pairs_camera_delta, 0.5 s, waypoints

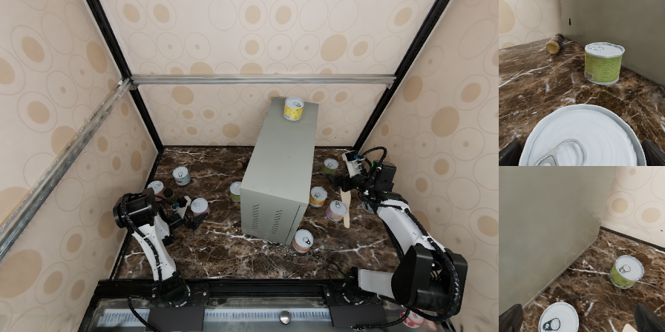R 358 24 832, -33 -34 88, 92 -34 22, 92. L -226 186 925, 74 -39 55, 67 56 -49, 92. Camera 872, 1 -65 -76

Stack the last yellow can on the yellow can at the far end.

R: position x=-4 y=+99 z=+59 rotation rx=-7.2 ry=+2.7 rz=-8.9 grip=+1 | L: position x=+0 y=+0 z=+0
